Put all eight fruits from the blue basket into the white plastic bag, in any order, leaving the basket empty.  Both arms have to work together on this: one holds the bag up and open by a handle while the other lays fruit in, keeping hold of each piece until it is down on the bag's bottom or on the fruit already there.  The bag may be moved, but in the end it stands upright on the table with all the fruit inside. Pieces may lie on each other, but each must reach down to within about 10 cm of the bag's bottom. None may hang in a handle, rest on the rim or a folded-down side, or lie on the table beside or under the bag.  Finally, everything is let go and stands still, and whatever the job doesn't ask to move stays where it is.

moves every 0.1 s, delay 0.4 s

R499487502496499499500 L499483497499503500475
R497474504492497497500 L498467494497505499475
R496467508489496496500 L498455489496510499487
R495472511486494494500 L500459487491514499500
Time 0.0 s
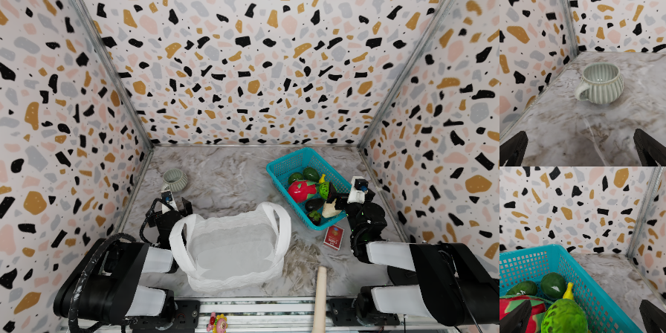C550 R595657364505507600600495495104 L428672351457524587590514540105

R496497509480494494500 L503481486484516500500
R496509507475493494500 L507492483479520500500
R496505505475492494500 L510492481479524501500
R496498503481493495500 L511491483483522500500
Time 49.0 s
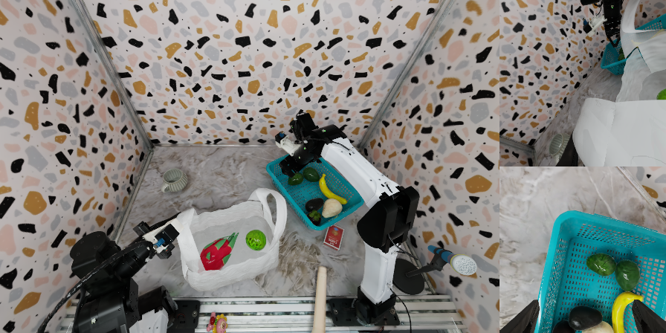C550 R548653381489592538571481568089 L460624315553517583562558448007

R533512512501486488500
R530510512501487489500
R531510515502488490500
R527510515502489492500
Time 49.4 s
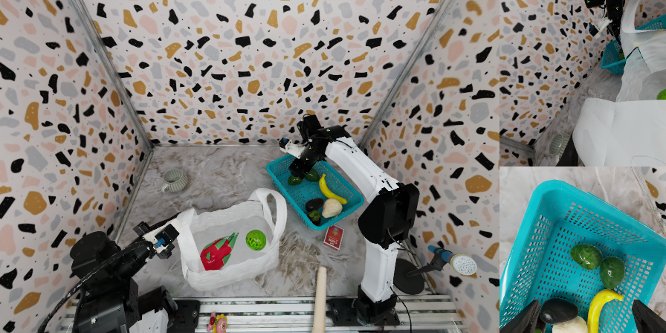C550 R557658384495593536558474577089 L460624315553517583562558448007

R524509514502490493500
R521507513502492495500
R516506512502494496500
R512504510502496498500
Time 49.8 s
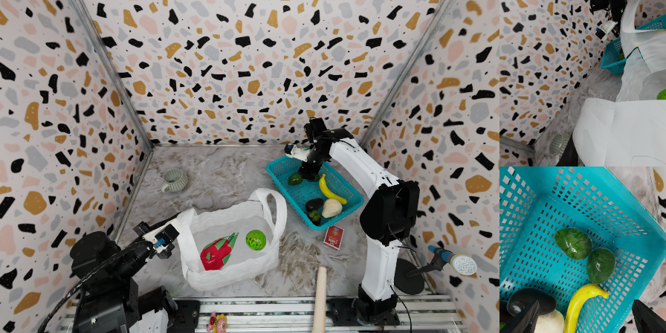C550 R566664386501594534544468584089 L460624315553517583562558448007

R509503509
R509502508
R509501507501500500500
R508502507
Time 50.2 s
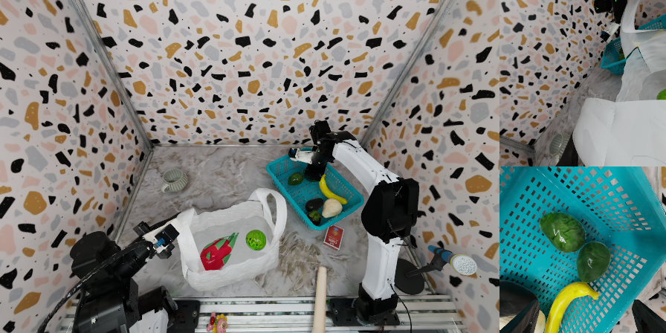C550 R572668389504594535535466587089 L460624315553517583562558448007

R508502506
R507500505501500501500
R506498504
R504496503
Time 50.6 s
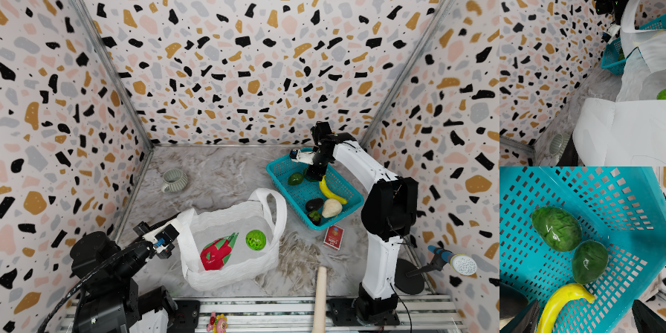C550 R573670391505593535533465588089 L460624315553517583562558448007

R503495503
R502495502
R502495502
R502495502
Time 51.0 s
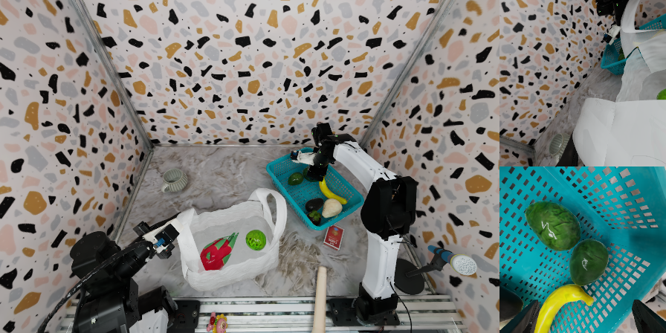C550 R575671392505593535532465588089 L460624315553517583562558448007

R501495502
R500495502
R499495501
R498496501
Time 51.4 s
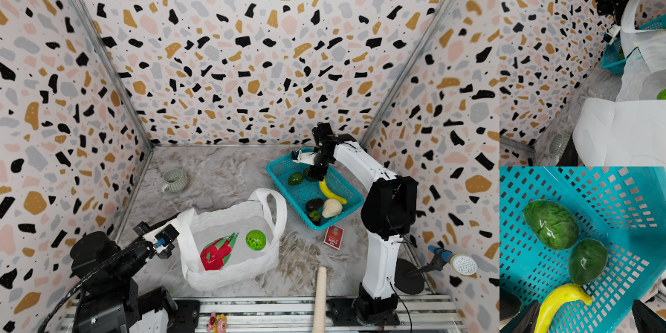C550 R575671392505593535532465588089 L460624315553517583562558448007

R499498499
hold
hold
hold
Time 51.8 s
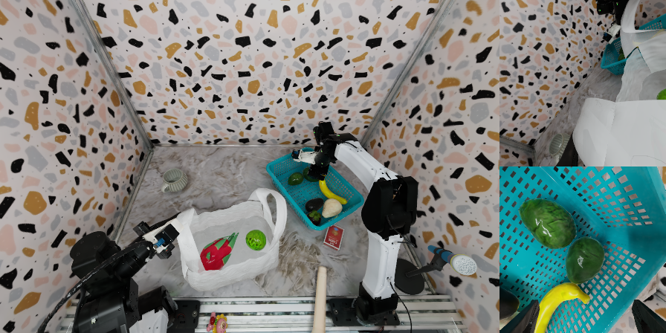C550 R576670393505593536533464587089 L460624315553517583562558448007

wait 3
R501513505501501496483
R501525510502501492483
R501537514502501488491
R502544515502501487500
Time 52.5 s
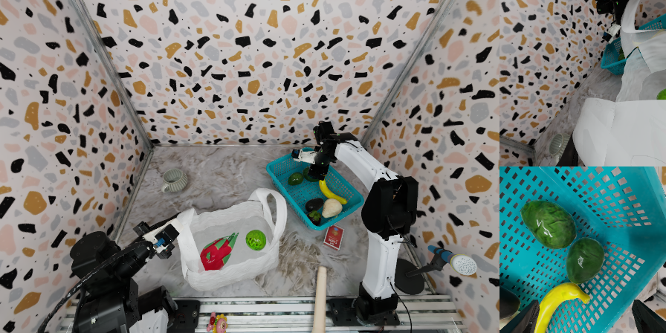C550 R576670392505593536533465587089 L460624315553517583562558448007

R500533512502500489500
R501525512503500492500
R503518514504500494500
R503516511503500495500
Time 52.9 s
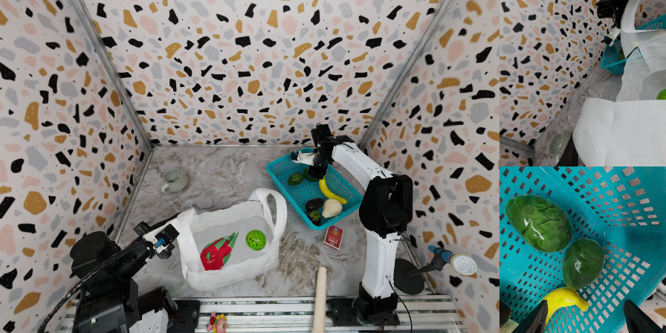C550 R576678395511593536532463587073 L460624315553517583562558448007

R503519509502499496500
R503518508501499496500
R504516508501499496500
R503516506501499496500
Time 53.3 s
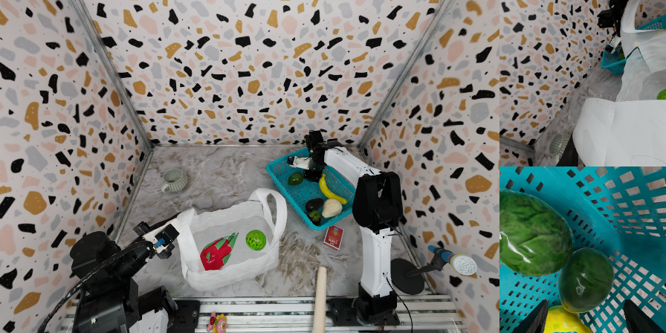C550 R577685398516592537530460586073 L460624315553517583562558448007

R503514506501498497500
R503511507502498497500
R503513506501498497500
R504515505500499497500
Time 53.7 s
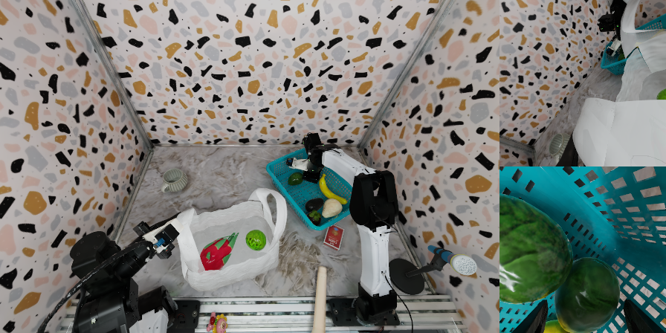C550 R577689399517591537530460586073 L460624315553517583562558448007

R505513504500499497500
R505509503500499497500
R504505503501499497500
R503504503501499497500
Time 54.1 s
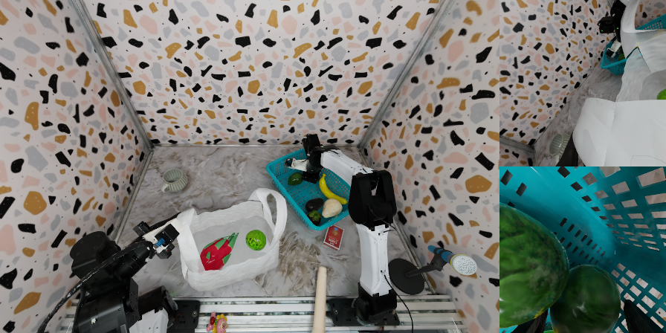C550 R576691401516591538530459586073 L460624315553517583562558448007

R503504503501499497500
R503504503501499497500
R503504502
R502504501
R502503499
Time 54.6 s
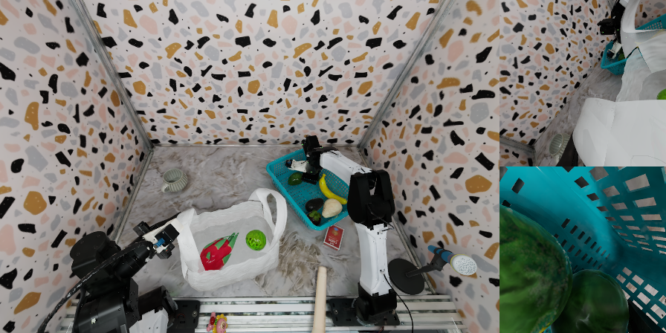C550 R577692401517591538530459586073 L460624315553517583562558448007

R501503499
R501502499
R501501499
hold
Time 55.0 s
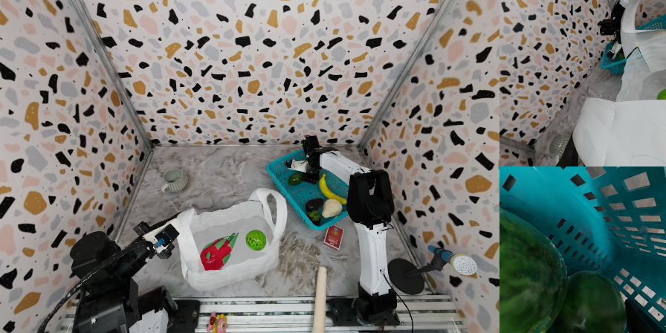C550 R577692402518590539528457586073 L460624315553517583562558448007

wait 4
R500500499500500500492
R500500500500500500492
R499499500500500500484
R499498501501500501484
R495482499501498502484
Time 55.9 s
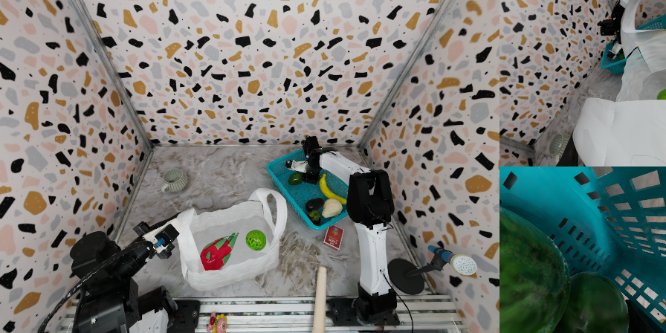C550 R578693402519590539528457586070 L460624315553517583562558448007

R491467497501496503484
R485446497502492507492
R479426498503488510492
R481429501505490509492
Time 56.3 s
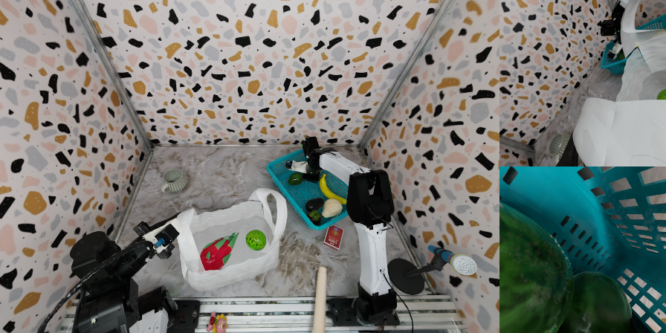C550 R578693401519590538527457586057 L460624315553517583562558448007

R476422500507488511490
R473424494506486512490
R466422488505483513490
R473435489505487511490
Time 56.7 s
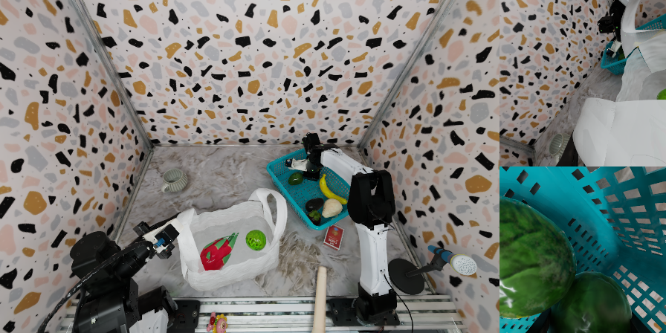C550 R575684401513591539524459588057 L460624315553517583562558448007

R469432484506486512490
R461434476506485513490
R452430471507483514490
R460439476507486512490
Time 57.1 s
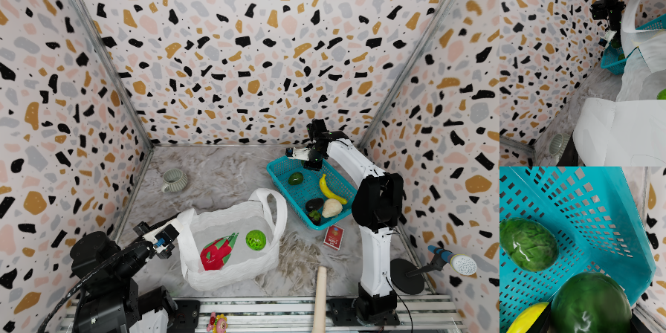C550 R570668401501590543519458589057 L460624315553517583562558448007

R459438473508487513490
R458440469508487514490
R452438462508486515490
R461449468506489512490
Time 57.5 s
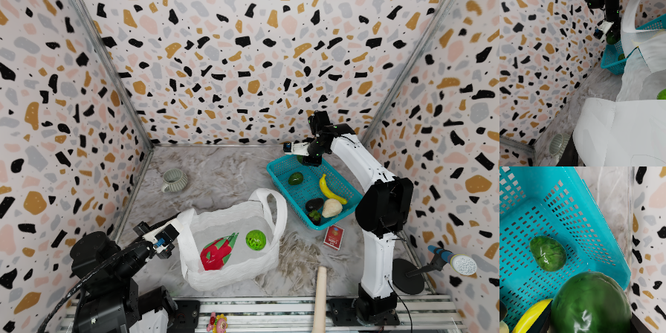C550 R559656395487589544512457590057 L460624315553517583562558448007

R460451466506489513490
R459453465505490514490
R454448459505489516490
R449440456507489518490
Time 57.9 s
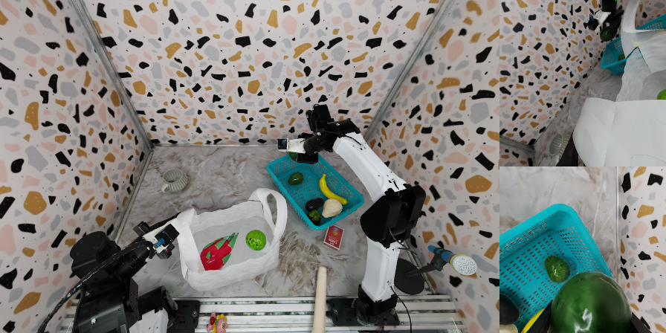C550 R548643388474584547506453588057 L460624315553517583562558448007

R462450465506492515490
R464450466505492515490
R462450466505492516490
R455445461506491517490
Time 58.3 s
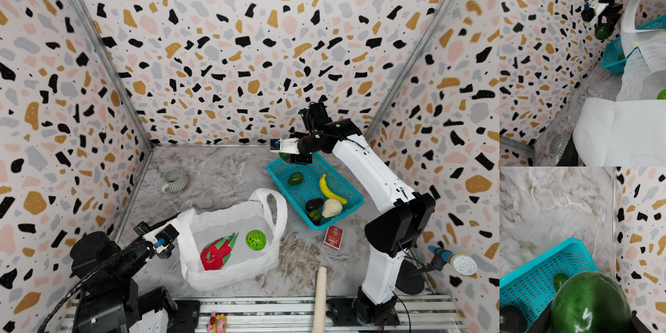C550 R536635379462580546501451587056 L460624315553517583562558448007

R464447467506492516490
R468444469507493516490
R472444471507495516490
R470445469507495516490
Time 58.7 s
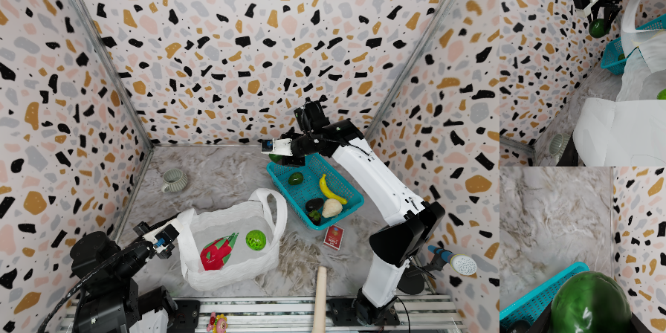C550 R525628370453577543499450587056 L460624315553517583562558448007

R466445463507494515490
R466444461507494515490
R469445463507495515490
R472450462506497514490
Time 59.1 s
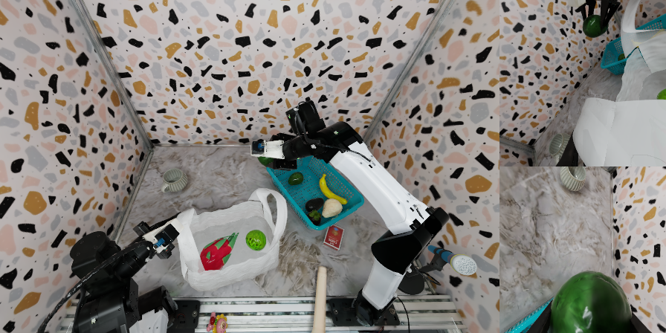C550 R516622362445573541498449586056 L460624315553517583562558448007

R474453461505498513490
R474455461505498512490
R476459460504499511490
R478462459503499510490
